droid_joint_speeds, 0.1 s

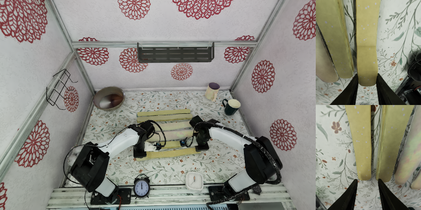R joints 27 92 58 -55 -1 -68, 240 -177 50, 4 1 -100, 100 9 4, 46. L joints -35 90 57 -59 0 49, 202 160 56, -2 2 -100, -100 -8 2, 35. Camera -119 70 892, 63 -2 -77, -3 -100 0

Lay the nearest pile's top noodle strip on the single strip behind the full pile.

[0.00, 0.05, -0.07, 0.10, -0.01, 0.02, 0.50, 0.02, 0.00, -0.01, 0.01, 0.00, 0.02, 0.74]
